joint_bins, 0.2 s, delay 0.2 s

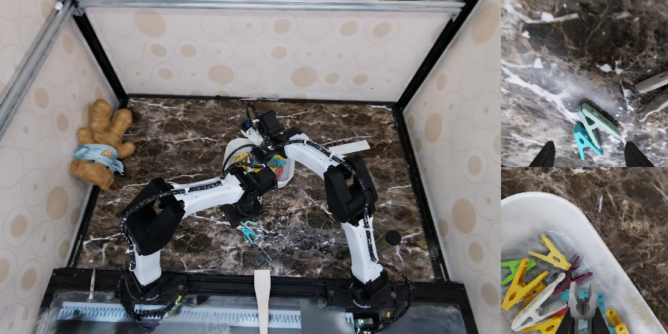R joints 34 128 100 -33 -2 -15, 450 1 66, 38 30 -87, 74 -67 9, 16. L joints -52 108 73 -55 0 -81, 209 44 52, 0 0 -100, 49 -87 0, 58. Camera -126 17 961, 50 1 -87, 3 -100 0

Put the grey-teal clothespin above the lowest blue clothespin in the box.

128 128 128 128 127 128 0 128 128 128 128 128 128 163
